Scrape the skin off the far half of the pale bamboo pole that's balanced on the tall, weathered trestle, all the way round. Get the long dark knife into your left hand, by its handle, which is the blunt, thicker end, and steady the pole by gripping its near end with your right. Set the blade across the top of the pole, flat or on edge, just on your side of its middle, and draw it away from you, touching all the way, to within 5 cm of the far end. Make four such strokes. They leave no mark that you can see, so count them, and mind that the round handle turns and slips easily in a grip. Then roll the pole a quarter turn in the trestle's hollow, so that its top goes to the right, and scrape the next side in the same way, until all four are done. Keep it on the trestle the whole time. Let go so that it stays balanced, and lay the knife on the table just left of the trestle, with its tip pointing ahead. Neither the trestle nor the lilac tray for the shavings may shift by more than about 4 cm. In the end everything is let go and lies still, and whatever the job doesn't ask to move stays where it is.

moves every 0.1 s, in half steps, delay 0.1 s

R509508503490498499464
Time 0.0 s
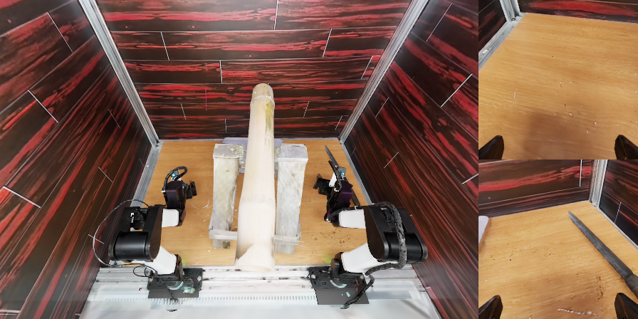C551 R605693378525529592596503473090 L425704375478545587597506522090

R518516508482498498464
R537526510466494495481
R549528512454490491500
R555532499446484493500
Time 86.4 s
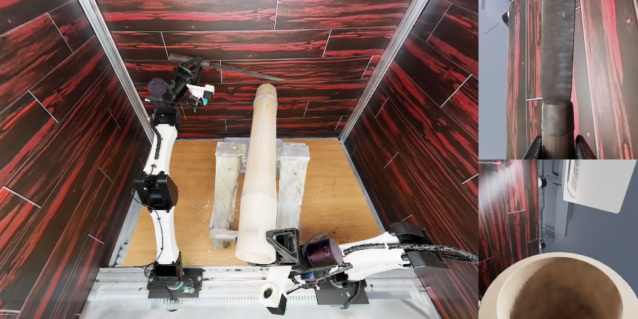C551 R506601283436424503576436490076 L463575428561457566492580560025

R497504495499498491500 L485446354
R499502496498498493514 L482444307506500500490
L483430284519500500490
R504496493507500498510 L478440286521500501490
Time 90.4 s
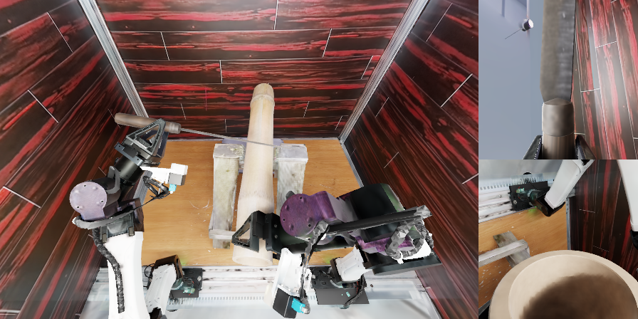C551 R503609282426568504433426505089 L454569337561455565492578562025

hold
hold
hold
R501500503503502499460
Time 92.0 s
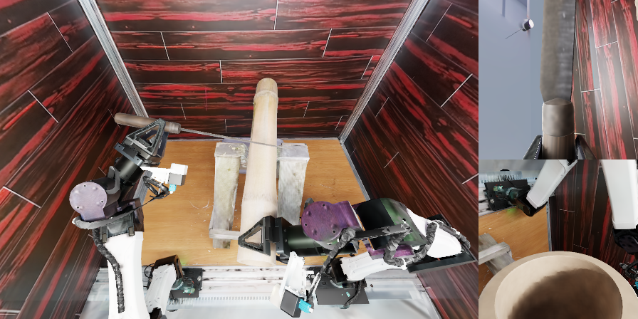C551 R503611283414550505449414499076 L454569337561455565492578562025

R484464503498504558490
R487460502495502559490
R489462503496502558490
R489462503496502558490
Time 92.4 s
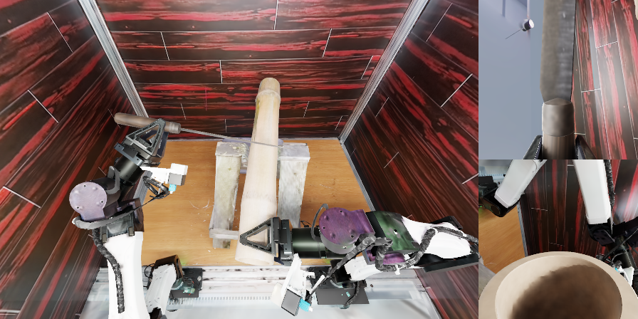C551 R503610283404528506472404496076 L454569337561455565492578562025

R491464503496502558490
R495462503496500558490
R499464504494500557490
R501466504494500555490
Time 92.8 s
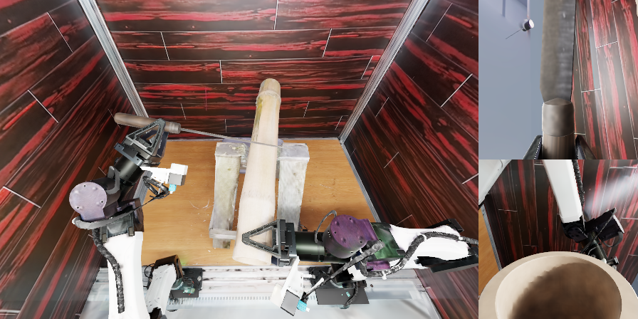C551 R502608283400503506496400494076 L454568337561455565492578562025

R504466506494500557490
R506464506493500559490
R511462506491498558490
R513462504491498558490
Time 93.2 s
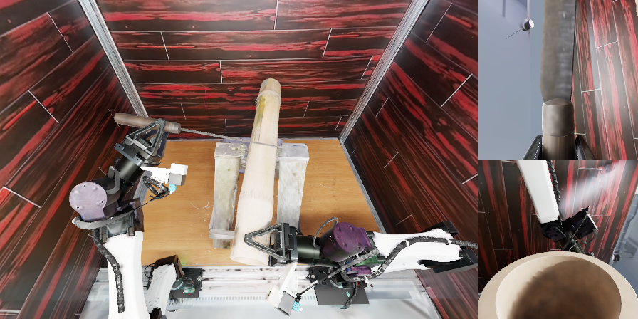C551 R501607283402480505519402490076 L454568337561455565492578562025

R515462505491496560490
R517462506490496562490
R522462505490496562490
R525464506489496559490
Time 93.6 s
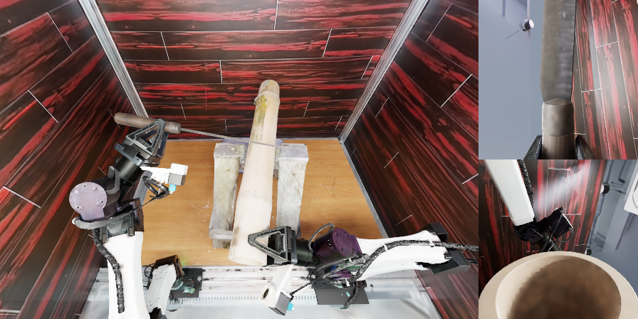C551 R501606283410458503542410487076 L454568337561455565492578562025

R528466509489496559490
R531466508490494562490
R533470509490494556490 L501516503502502501490
R535474508489494547490 L501530504
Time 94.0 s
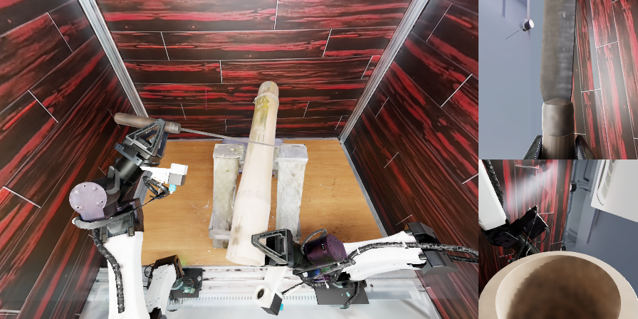C551 R501604283422437502562423486076 L454568337561455565492578562025

R534480507487492532490 L501556511
R532482506489494522490 L501576515
R529486508489494515490 L504578531
R525490508490496511490 L506568544
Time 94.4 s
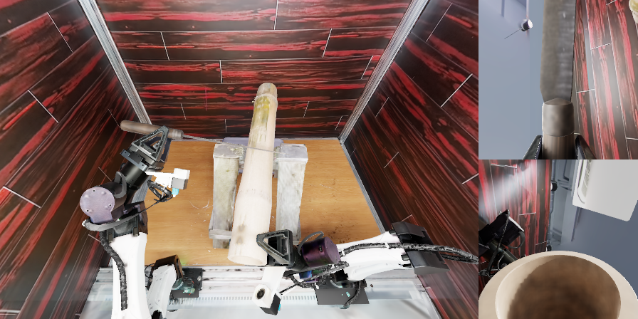C551 R503603283431428500571431487076 L454577339561455565493579561025

R520492509491496510490 L510540583508498503490
R516492509491498508490 L510522623508494503490
R512494508490498505490 L508520667504492506490
R506498506493498502490 L504516685504486506490
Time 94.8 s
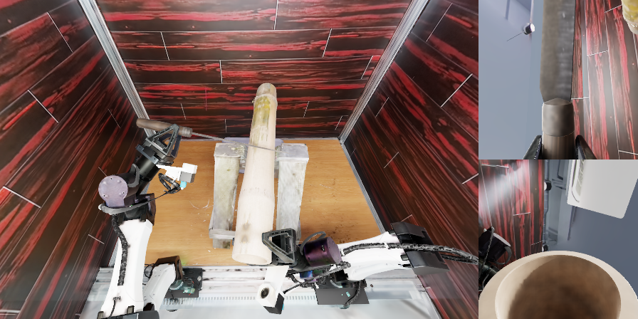C551 R505601283434425501574434489076 L458581351564454562499579561025

R502502507494500500490 L502510680508484507490
R498504506 L505514676508484509490
R494508504 L509506665511486510490
R491510503497502495490 L510508668509486511490
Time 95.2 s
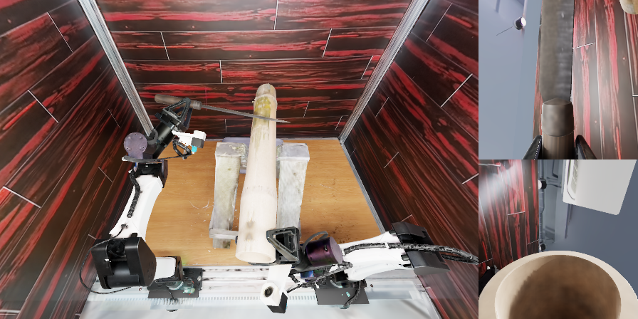C551 R507600284436423502576436491076 L459583382563455563499581558025

R491510503498502493490 L511510670508488509490
R491510503498500493490 L513512671506488508490
R489510503498500493490 L511514657502490507490
R489510503498502493490 L510516642500490506490
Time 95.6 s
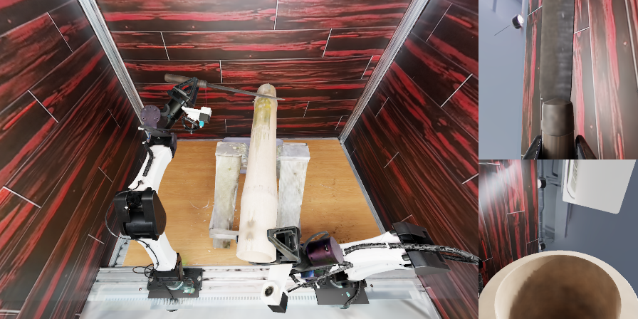C551 R507600284436423502576436491076 L461582409562454563496578562025

R489510501 L507478606496492505490
R491508503 L505440580494494504490
R493508502 L502450545493494502490
R495504503 L501478522494496500490
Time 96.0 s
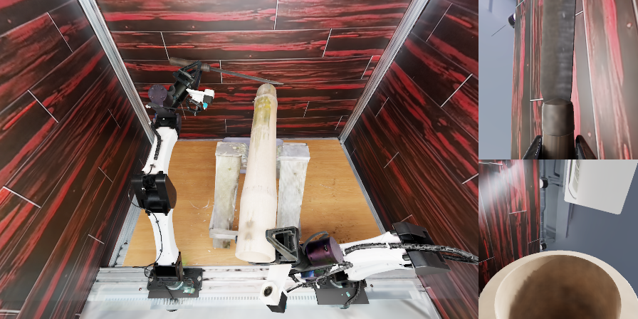C551 R506601284435424502575435490076 L463574425562453563493576564025

R497502501 L502518520487496500490
L503530524487498500490
L503522518493498502490
L502516513
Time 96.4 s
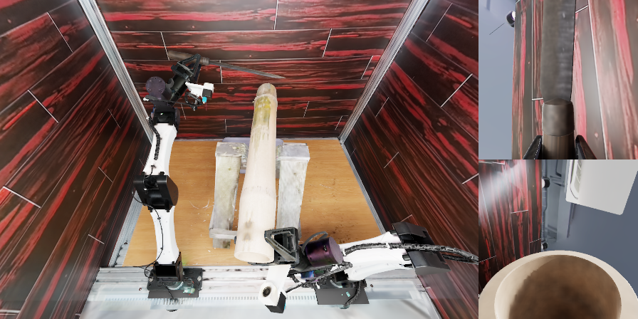C551 R506601284434425503575434490076 L463572426562455565493578562025

L503514511
L501510509
L500508506
L499506504
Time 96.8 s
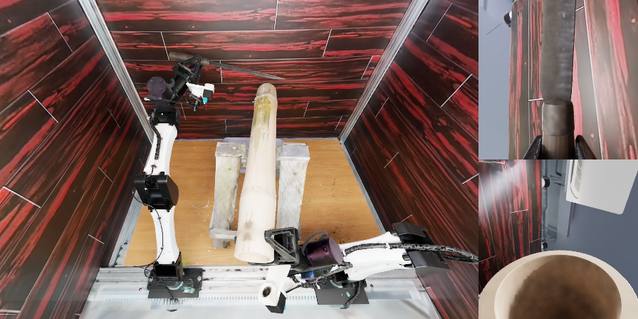C551 R506601284434425503575434490076 L463574427562456565492579561025

L499502502
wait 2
L495482463501498498490
L490462423
L485448354
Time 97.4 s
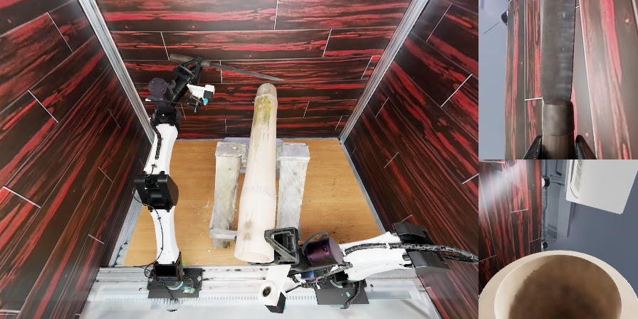C551 R506601284434425503575434490076 L463578429561459568491582557025

L481404277517500499490
L485388226528506503490
R500500506 L497382204536514506490
R499502508 L498398213534514505490
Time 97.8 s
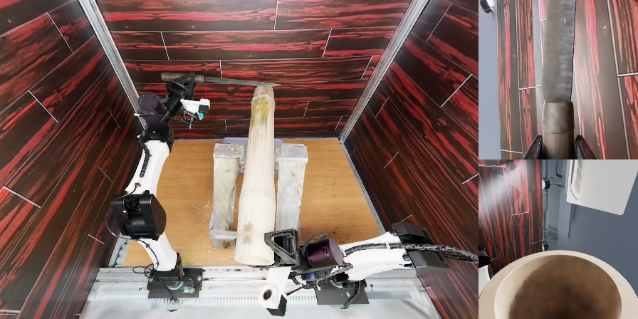C551 R506601283434425502575434491076 L458579406556464575490586549025

R499502508 L491436240524512504490
R499502508 L486474268514510502490
R499502508 L485496284506510502490
R498502506 L491522312501510503490
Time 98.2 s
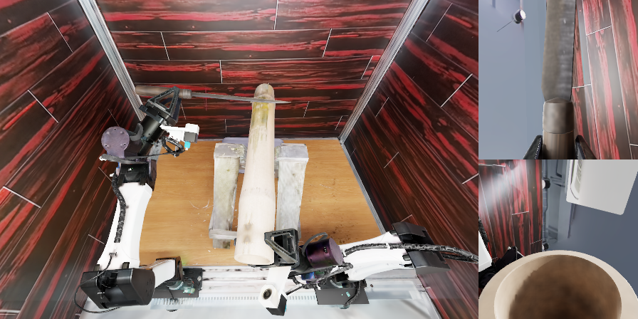C551 R506601283434425502575434491076 L455568364557454568490578561025

R499502504 L496542334497510501490
L505566401493512502490
L509580459491512501490
L514572509495512503490
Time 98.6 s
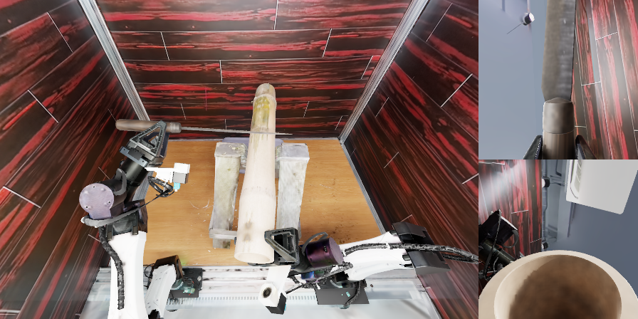C551 R506601283434425503575434491076 L453573339558452566490576564025

L511574544494508500490
L516540579
L518510605505502504490
L517500638506498506490
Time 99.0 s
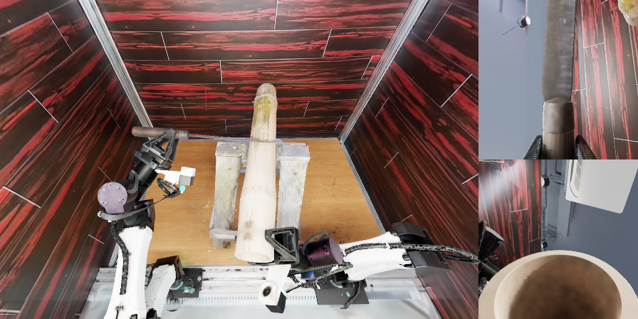C551 R506601284434425504575434490076 L455584348560454565496580560025

L514494656506494508490
L514492656510492509490
L512494656510490509490
L512490649511490510490
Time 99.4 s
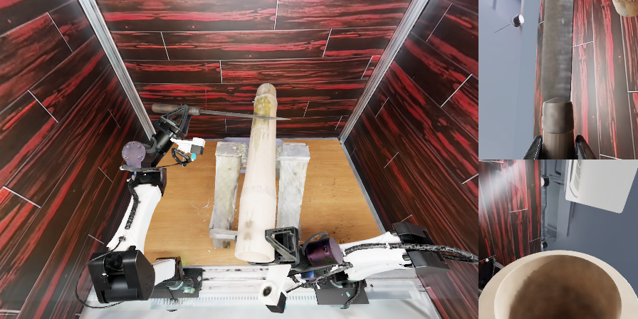C551 R506601284435424504575435490076 L458586377561455566498582557025

L512492654511492510490
L513492658510492509490
R497502497 L515494659508494509490
R497504497 L512494641504494508490
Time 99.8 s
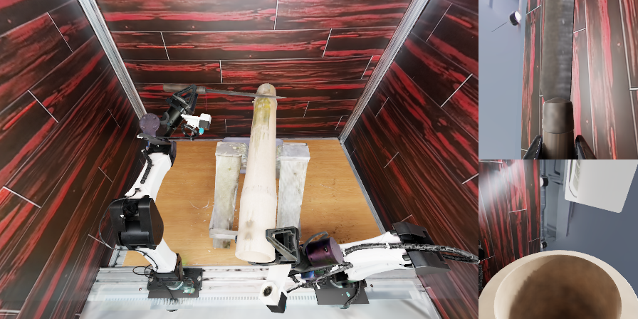C551 R506601284435424504576435491076 L461585404560454565496580560025

R497504497 L511496626500494506490
R495504496 L508458591498496506490
R494506498 L506418565496498505490
R494506498 L499404491
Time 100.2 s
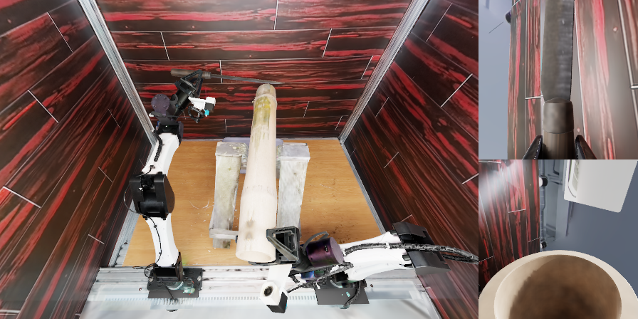C551 R507600284435424504576435491076 L463583425560454565493578562025

R494506498 L493406426
R495506496 L486440356493500502490
R494506498 L481440302
R494506498 L480434260510502501490
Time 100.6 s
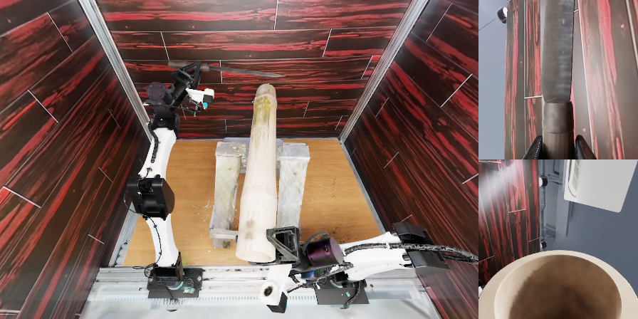C551 R507600284435424504576435491076 L462578420560460570492583555025

R494506498 L476418241523502501490
R494506498 L475424243527504502490
R494506498 L480446255520506502490
R494506498 L484470267514508502490
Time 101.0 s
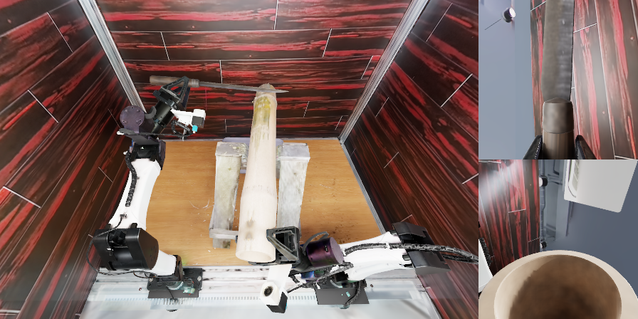C551 R507600284435424504576435491076 L458571383558458570491581557025

R494506498 L488490275508508503490
R494506498 L491518303501508503490
R494504498 L496542332497510501490
R494504498 L503542402493512502490
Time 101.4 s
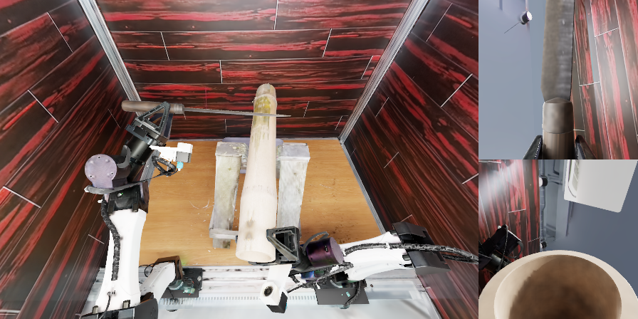C551 R507600284435424504576435491076 L454568348557452567489576564025

R494506498 L507532460489512501490
R494506498 L509512490491512501490
R494506498 L506514502492508499490
R494504498 L505510497494506500490
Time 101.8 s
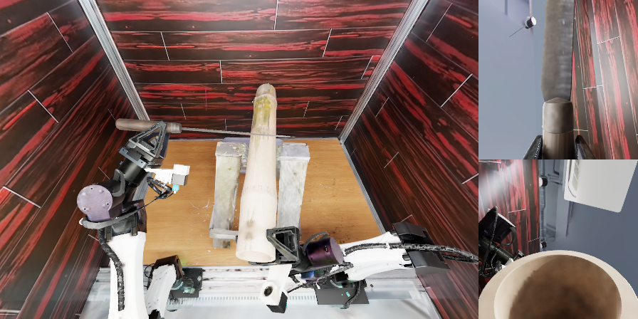C551 R507600284435424504576435491076 L454571338559452565491576564025

R495504496 L504506493496506501490
R494504498 L505502491
R494506498 L505500491
R494504498 L504500493
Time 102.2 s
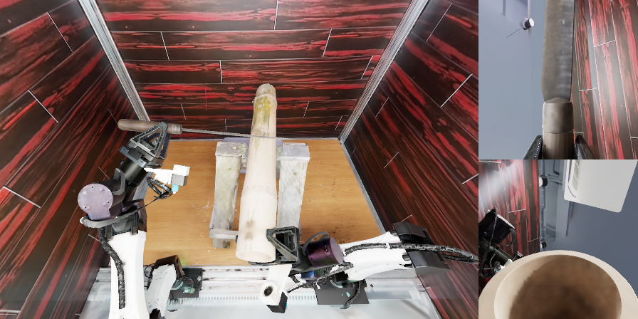C551 R507600284435424504576435491076 L454572339560454565492578562025

R494506498 L501500496
R494504498
R494504498
R494506498
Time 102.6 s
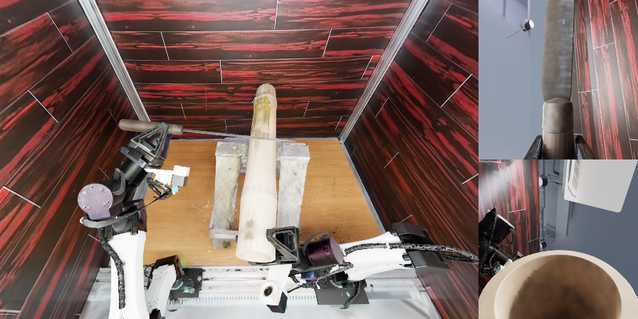C551 R507600284435424504576435491076 L454573339561454565493578562025

R494504498 L500526500501504504490
R494506498 L502552501499508508490
R494506498 L504566520500508506490
R494504498 L510560535503508505490
R494506498 L516530573505504504490
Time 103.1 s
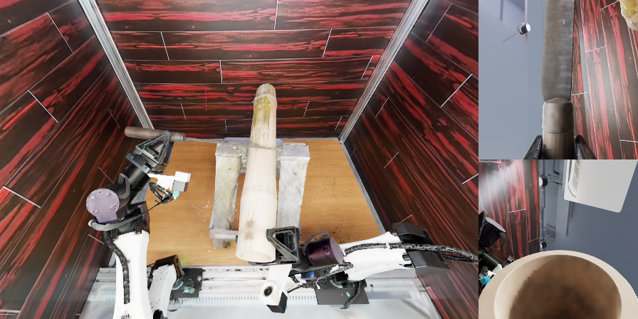C551 R507600284435424504576435491076 L454581341563456564493579561025

R495504496 L519516616506502506490
R495506496 L518512656504498508490
R494504498 L512506675506490508490
R494504498 L510502674510486509490
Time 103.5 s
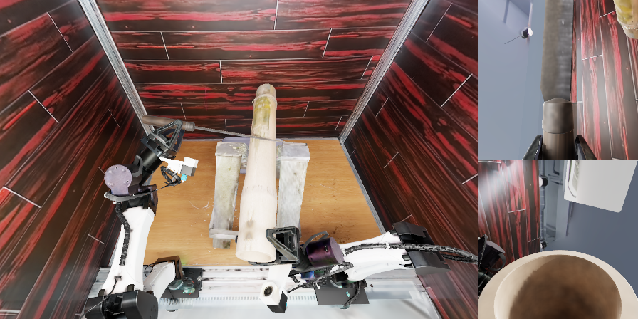C551 R507600284435424504576435491076 L458584358567456560500581559025

R494504498 L507506675510484509490
R495504496 L509500669513484511490
R494504498 L510504674511486510490
R494506498 L511508678508486509490
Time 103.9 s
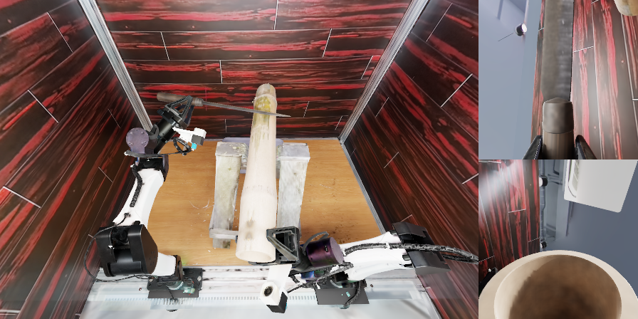C551 R507600284435424504576435491076 L460584386566456561499581559025

R494506498 L512510679506488508490
R494506498 L512510662503488509490
R494506498 L510512647501488509490
R494506498 L510474611498490506490
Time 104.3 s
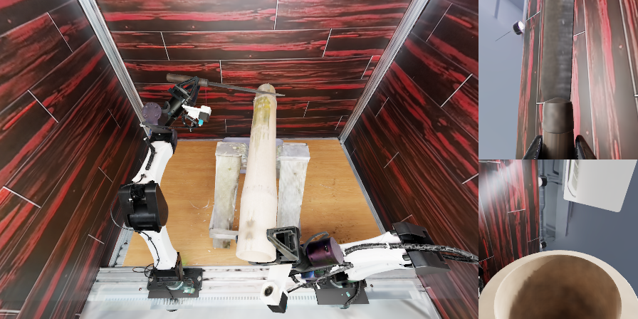C551 R507600284436423504576436491076 L462583413566455560497578562025

R492506497 L508436585498490506490
R492506497 L502422513495492503490
R492506497 L497422446496494501490
R492506497 L492452379494496500490
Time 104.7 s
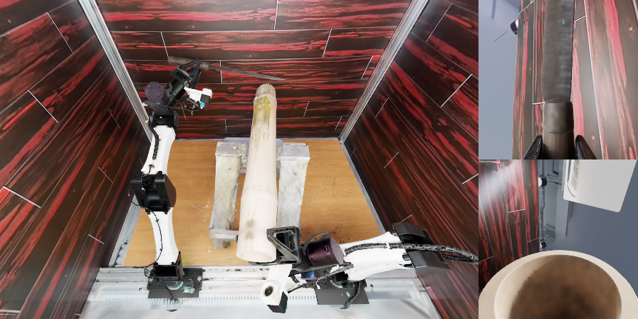C551 R507600284436423504576436491076 L462575424565456562493578562025

R492506497 L485450329
R492506497 L483442284510496501490
R492506497 L479430264520498502490
R492506497 L478438261522498503490
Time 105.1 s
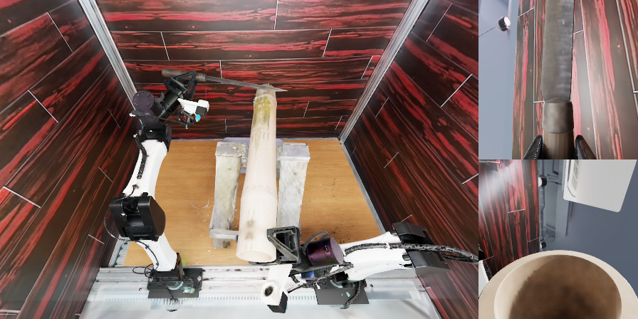C551 R507600284436423504576436491076 L461575401564463567493584553025

R494506498 L481456272520500502490
R492506497 L484478286512502502490
R492506497 L486494295508504503490
R492506497 L489520324
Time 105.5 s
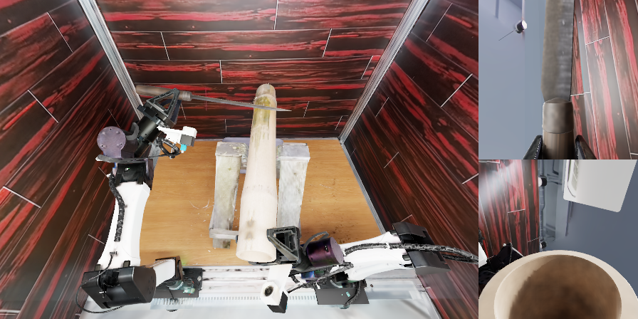C551 R507600284436423504576436491076 L456568363563457565491579561025

R494506498 L493542348497506501490
R492506497 L500566416494508500490
R494506498 L503576472492508497490
R494506498 L508570520496508499490
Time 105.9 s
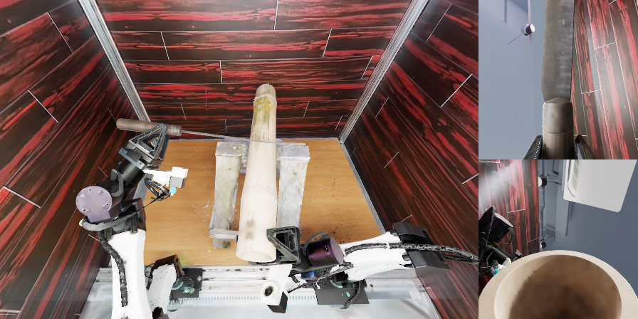C551 R507600284436423504576436491076 L454574337563455563490576564025

R494506498 L503570556494504498490
R492506497 L510538590
R492506497 L512518622505498504490
R494506498 L512512660504494508490
